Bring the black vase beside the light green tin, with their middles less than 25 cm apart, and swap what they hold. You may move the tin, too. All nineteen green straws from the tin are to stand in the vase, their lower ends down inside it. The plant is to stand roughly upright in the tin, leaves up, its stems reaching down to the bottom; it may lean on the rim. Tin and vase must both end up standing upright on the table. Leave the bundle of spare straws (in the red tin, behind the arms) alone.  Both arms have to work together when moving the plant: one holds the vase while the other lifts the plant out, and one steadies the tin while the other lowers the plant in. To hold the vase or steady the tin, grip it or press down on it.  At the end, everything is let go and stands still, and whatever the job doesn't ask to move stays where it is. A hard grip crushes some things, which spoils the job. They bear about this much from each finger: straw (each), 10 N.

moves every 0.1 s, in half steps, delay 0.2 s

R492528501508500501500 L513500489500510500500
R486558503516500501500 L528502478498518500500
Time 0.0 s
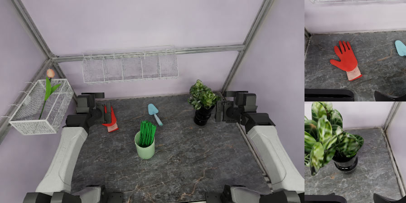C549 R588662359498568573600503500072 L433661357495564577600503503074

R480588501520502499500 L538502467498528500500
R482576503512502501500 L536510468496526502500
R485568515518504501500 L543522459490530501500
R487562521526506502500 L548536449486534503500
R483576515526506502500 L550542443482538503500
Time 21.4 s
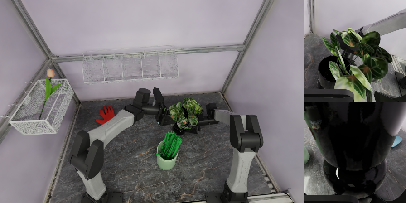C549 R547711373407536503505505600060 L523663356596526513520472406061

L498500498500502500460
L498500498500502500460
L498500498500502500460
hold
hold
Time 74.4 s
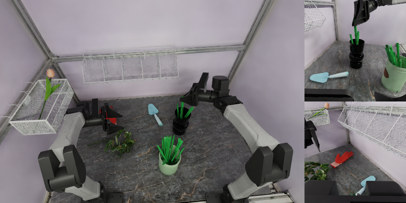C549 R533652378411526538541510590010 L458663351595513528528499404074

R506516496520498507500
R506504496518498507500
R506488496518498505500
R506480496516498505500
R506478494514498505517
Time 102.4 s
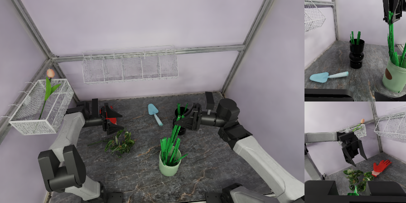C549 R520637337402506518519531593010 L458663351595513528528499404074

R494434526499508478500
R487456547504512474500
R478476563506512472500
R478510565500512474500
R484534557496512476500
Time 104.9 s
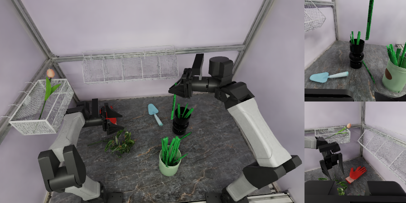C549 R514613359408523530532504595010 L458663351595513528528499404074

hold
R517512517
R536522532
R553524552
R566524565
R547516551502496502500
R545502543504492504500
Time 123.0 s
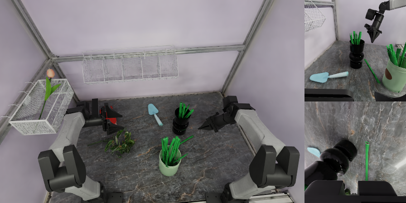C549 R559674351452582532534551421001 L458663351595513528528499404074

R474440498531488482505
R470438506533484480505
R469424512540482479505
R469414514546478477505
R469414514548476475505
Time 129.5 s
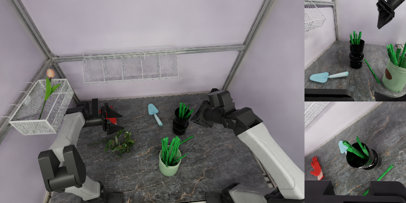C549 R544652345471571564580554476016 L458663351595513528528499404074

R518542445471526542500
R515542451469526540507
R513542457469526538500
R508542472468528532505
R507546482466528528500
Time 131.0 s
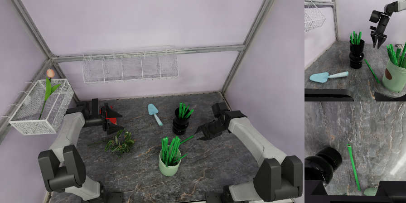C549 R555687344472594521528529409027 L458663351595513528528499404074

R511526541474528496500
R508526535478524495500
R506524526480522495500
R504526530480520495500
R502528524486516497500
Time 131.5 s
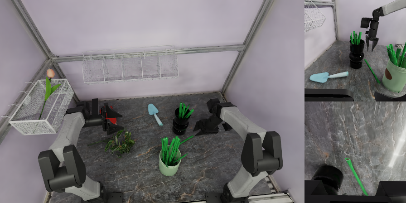C549 R556696353476597505512508401027 L458663351595513528528499404074

R501524516492512497500
R499518512496510496500
R499520512498508496500
R499524514498506496500
R499528514500506496500
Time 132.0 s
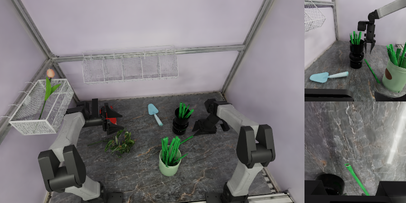C549 R556700355477597500507502400027 L458663351595513528528499404074

R497530514
R497526512
R499522512
R497516512
R499514512
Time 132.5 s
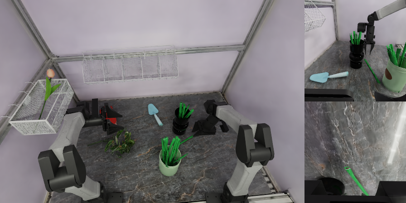C549 R556703356477597500505501400027 L458663351595513528528499404074

R499514510
R499514510
R497512508
R498508506
R496504502
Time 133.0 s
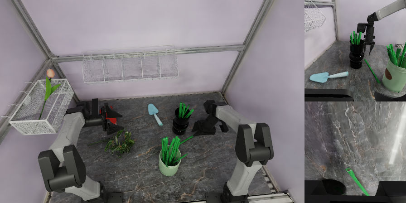C549 R556704357478598501504501400027 L458663351595513528528499404074

hold
hold
hold
hold
hold
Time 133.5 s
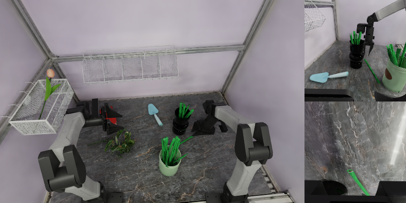C549 R556705357479598501504502400027 L458663351595513528528499404074

R498514498
R494530496
R492540497
R492538501
R493530508
R495516512
R495512510
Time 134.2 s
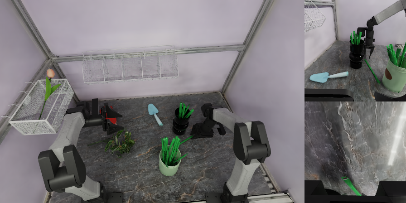C549 R555712355479598499504499400027 L458663351595513528528499404074

R495512510
R496514506
R496516504
R496518504
R496512504
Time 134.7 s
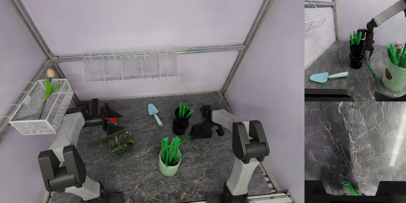C549 R554715356479598500504501400027 L458663351595513528528499404074

R498506506
R500500506
R500498506
R500498504
hold
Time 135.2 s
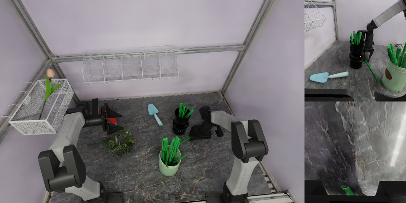C549 R554717356479598500504501400027 L458663351595513528528499404074

R500500502500500502492
R500500502500500502492
R500500502500500500489
hold
R502500502500500500492
hold
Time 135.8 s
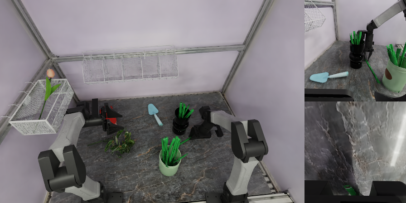C549 R554717356479598500504501400015 L458663351595513528528499404074

hold
hold
hold
hold
hold
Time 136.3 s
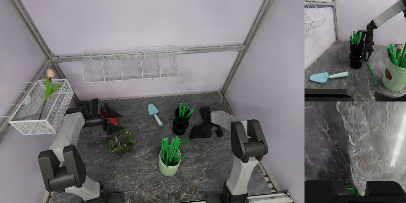C549 R554717356479598500504501400011 L458663351595513528528499404074

hold
R500498502500500500508
R500500502500500500508
R500500502500500500493
R497500508504500500488
R498500506
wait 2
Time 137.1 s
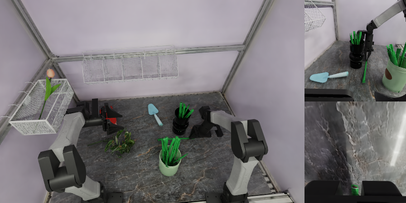C549 R553717356479598500504501400004 L458663351595513528528499404074

hold
R500500500500500500508
R500500500500500500508
hold
R500500498500500500493
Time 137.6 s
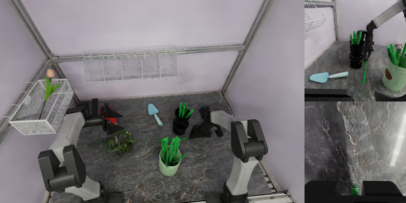C549 R553717356479598500504501400009 L458663351595513528528499404074

R500500498500500500493
hold
hold
hold
hold
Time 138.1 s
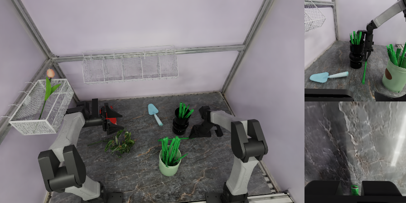C549 R553717357479598501504502400004 L458663351595513528528499404074

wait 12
R504488498
R506478496
R508466497
R508454497
R510444501
R511434509
R509440517506498500500
R505450514508498501500
R503462510506496500500
R503468508506496500500
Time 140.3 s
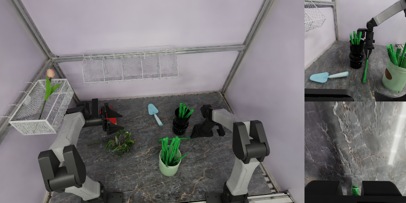C549 R555712355479598498503498400004 L458663351595513528528499404074

R503468510508496501500
R503468512508496501500
R501470514508498503500
R501478512506498502500
R502492504
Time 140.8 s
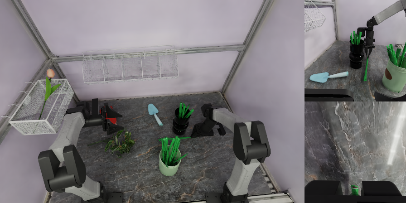C549 R555709356479598499504500400004 L458663351595513528528499404074

R500500498
R500504498
hold
hold
hold
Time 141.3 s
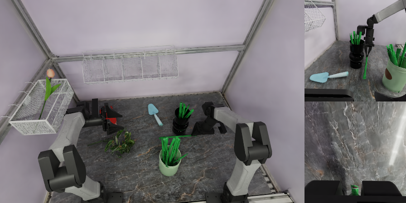C549 R555708356479598500505501400004 L458663351595513528528499404074

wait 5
R500486498516498497500
R502468494530496496500
R503452490546494495500
R505440492555494494500
R502442500559492494500
R500448502557490492500
R500454502557490492500
R500452500557490492500
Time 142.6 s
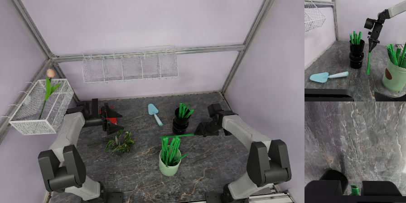C549 R557696353480594529507530405004 L458663351595513528528499404074

R500450502555490492500
R498448502555490490500
R496448504553488490500
R494452502549486487500
R490448503547484485500
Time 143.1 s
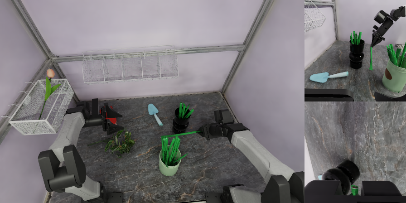C549 R558685352481580557514559421004 L458663351595513528528499404074

R488446503545480481500
R482444503542476477500
R480442505540474471500
R476440506536472466500
R475430510534472464500
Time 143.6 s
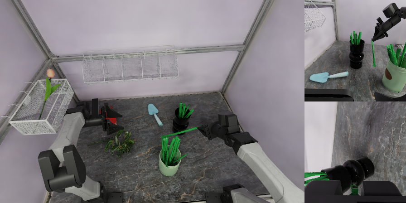C549 R556675351480566573527575440004 L458663351595513528528499404074

R475414514536472464500
R475414512536472464500
R475426508533472462500
R478434505529472462500
R476436504529470460500
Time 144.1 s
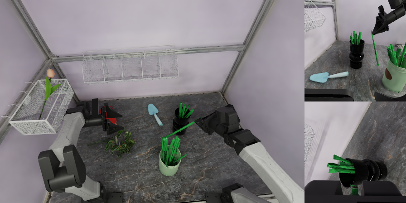C549 R550661353477553581552577464004 L458663351595513528528499404074

R476442504527470460500
R474450504523470457500
R474452504523472457500
R472452504523472457500
R472452502523470457500
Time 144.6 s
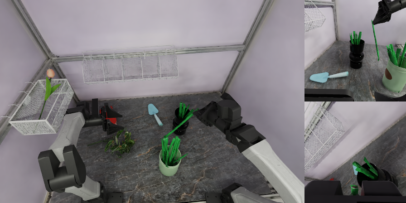C549 R545644355470540587573568494004 L458663351595513528528499404074

R468454504523470459500
R464456504523468461500
R456460503523466463500
R450462505523464463500
R442464504524460466500
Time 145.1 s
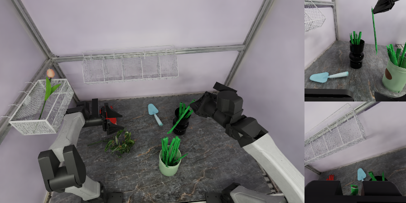C549 R539631357463531587585549519004 L458663351595513528528499404074

R434464504524456468500
R430464501524454470500
R426460503524454472500
R424458501524454472500
R424460499524452472500
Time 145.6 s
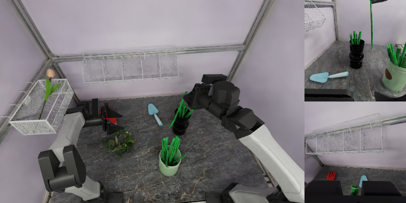C549 R530621359450526583586530542004 L458663351595513528528499404074

R426466497524452470500
R426470495524452470500
R444490492514464475500
R463508489505476482500
R479524487499484488500
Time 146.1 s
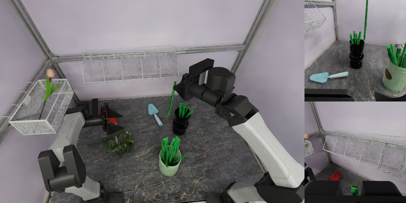C549 R518608362433519572574507567004 L458663351595513528528499404074

R483526489497488492500
R483522491496490494500
R483522491494492496500
R484520493494494496500
R488518497494496498500
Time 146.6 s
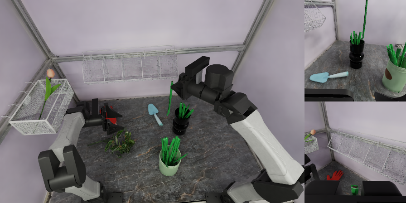C549 R517609361431521569571503570004 L458663351595513528528499404074

R494514502
R498508502
hold
hold
hold
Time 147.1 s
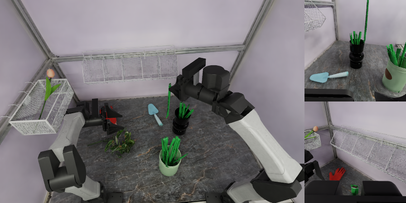C549 R515611360430524567569503572004 L458663351595513528528499404074

R521514513
R540526527
R561524542
R579496547508502505500
R560464532516498507500
R554458528518494507500
R558462532516492505500
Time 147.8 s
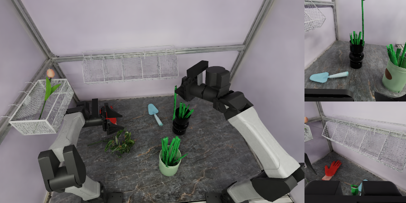C549 R524620368432531567572507569004 L458663351595513528528499404074

R550466529516494505500
R550488533514496505500
R536510531514494503500
R520542523512494503500
R513560515512496503500
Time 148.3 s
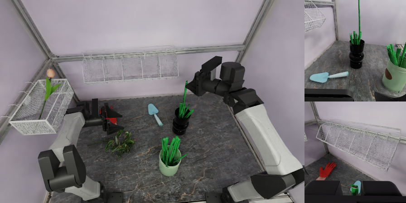C549 R536621374431527567570507571004 L458663351595513528528499404074

R506538504516498503500
R504514502524498506500
R506500504530500506500
R506506504530500506500
R506520506524500506500
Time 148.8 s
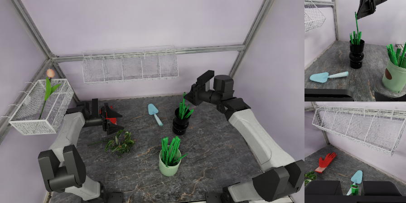C549 R536641375430532564569510571004 L458663351595513528528499404074

R505526510522502503500
R505526510522502503500
R507520509524502506500
R507516511526502506500
R505502508524502506500
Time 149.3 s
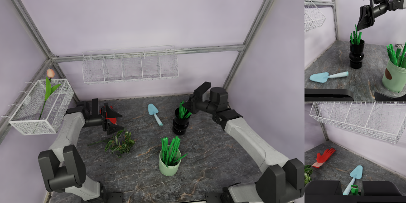C549 R536658375429532563569510572004 L458663351595513528528499404074

R505488510524502506500
R505466512524502506500
R505460512522502505500
R505458510518502503500
R507460509518502503500
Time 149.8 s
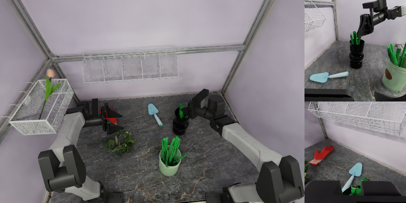C549 R536664374429530564569509572004 L458663351595513528528499404074

R508464507516502503500
R508464507516502503523
R508468505514502503523
R506476502510502501515
R504488502
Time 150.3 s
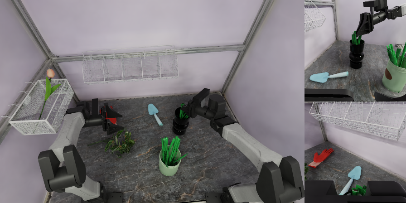C549 R537661375429525566569506572029 L458663351595513528528499404074

hold
R502508500
R502508500
R502506500
R508484495
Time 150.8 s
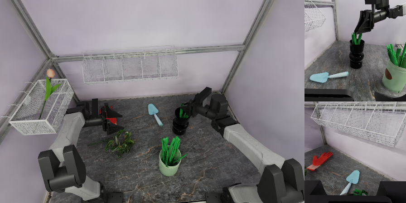C549 R537658376429523567569503572029 L458663351595513528528499404074

R515460487
R528430472
R537398460
R540390443500494504500
R539404426496490504500
R514464411483480509500
R489512403475468512500
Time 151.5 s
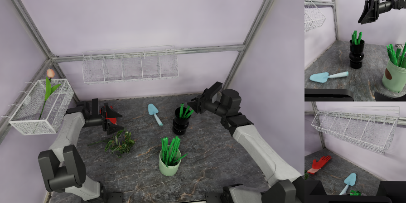C549 R546641370430519569571501571029 L458663351595513528528499404074

R475536420473470512500
R471556420467466516506
R469558418467466518506
R473546424471470518505
R470536416473468520500
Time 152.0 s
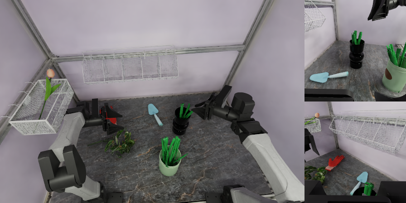C549 R545644356419520556558511580034 L458663351595513528528499404074

R470530414474464522500
R473524424477468520500
R473524424478468523506
R471522422480466523506
R477516428483470521505
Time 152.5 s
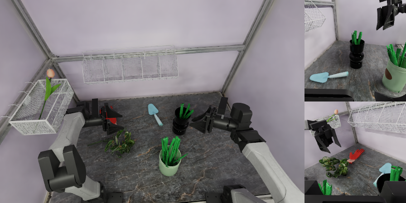C549 R540653342409518538541529586036 L458663351595513528528499404074

R475518432485470519500
R474520440487472519500
R477520448489476515500
R476520464491482511500
R476514476495486510500
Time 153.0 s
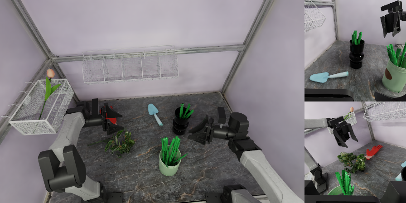C549 R537660331404512524526540588040 L458663351595513528528499404074

R477516484497490508500
R481516489498492506500
R484512493498494504500
R484512495498494504500
R486514497494494504500
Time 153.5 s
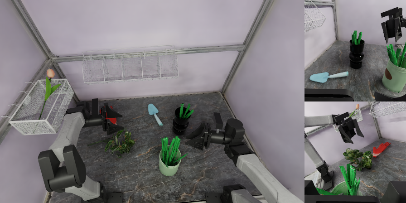C549 R534665327402508518519542589040 L458663351595513528528499404074

R486518497492496501500
R486520497492496501500
R486516497494496502500
R490512499492498501500
R492508501492498501500
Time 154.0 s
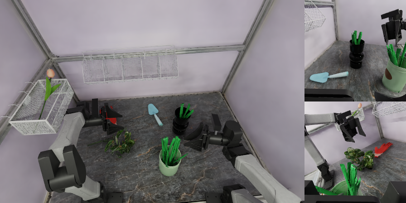C549 R533667327402507516517541590040 L458663351595513528528499404074

R492504501492500501500
R492506499492500501500
R494506500492498501500
R494506500492500499500
R498504500
